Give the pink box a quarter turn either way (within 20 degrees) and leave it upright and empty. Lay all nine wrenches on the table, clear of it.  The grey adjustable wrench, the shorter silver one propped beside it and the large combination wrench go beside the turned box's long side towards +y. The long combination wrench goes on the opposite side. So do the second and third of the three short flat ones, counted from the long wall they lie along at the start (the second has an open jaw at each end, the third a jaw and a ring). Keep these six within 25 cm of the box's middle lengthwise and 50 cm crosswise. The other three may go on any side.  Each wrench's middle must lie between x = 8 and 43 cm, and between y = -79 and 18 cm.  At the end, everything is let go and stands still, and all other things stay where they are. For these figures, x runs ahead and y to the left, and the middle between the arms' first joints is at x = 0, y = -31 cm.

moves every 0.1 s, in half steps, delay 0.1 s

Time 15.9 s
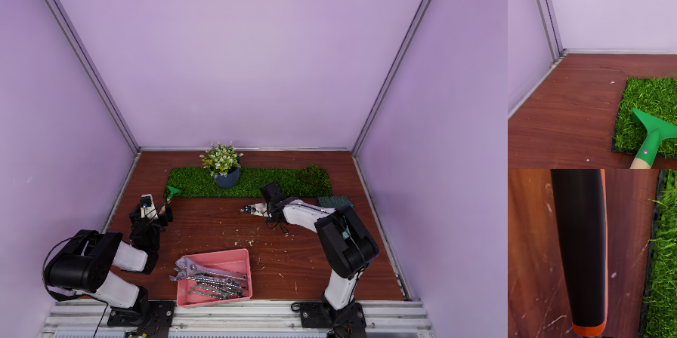C550 R514716375494584553500447585009 L397694369473514595596512526093

R487494536519502507492
R488496531515502506492
R489502523511502506492
R492508517508502503492
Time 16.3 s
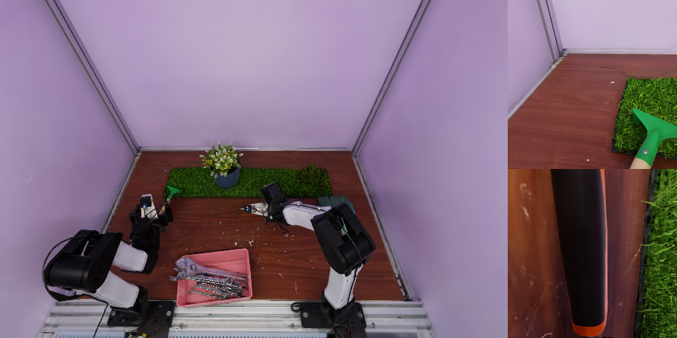C550 R513716378493581558500442581009 L397694369473514595596512526093

R494514513506502503492
R495518509
R495518503
R498518500
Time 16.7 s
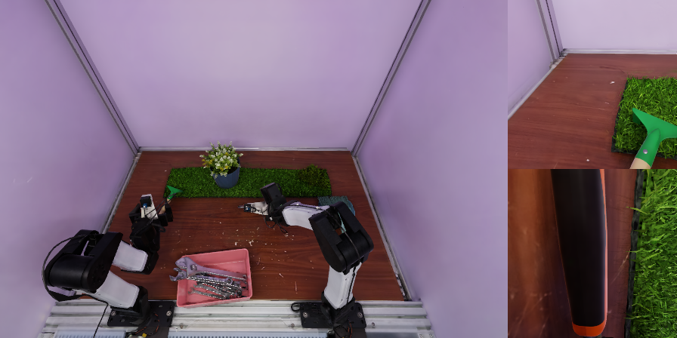C550 R513717380492579561501438579009 L397694369473514595596512526093

R498518498
R499518496
R499518496
R499518496
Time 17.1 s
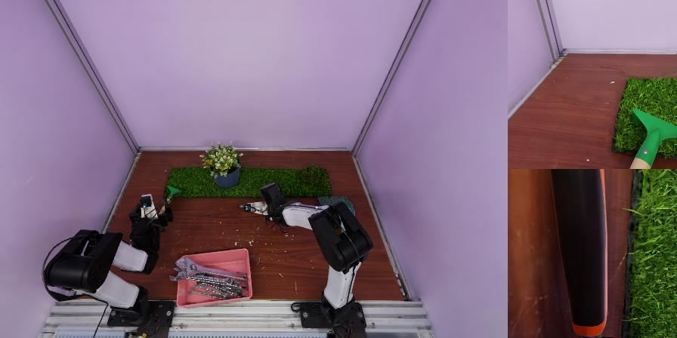C550 R513717380492578562501438578009 L397694369473514595596512526093

R499518494496502501492
R499518492494502501492
R500518488492502501492
R500516488492500501492
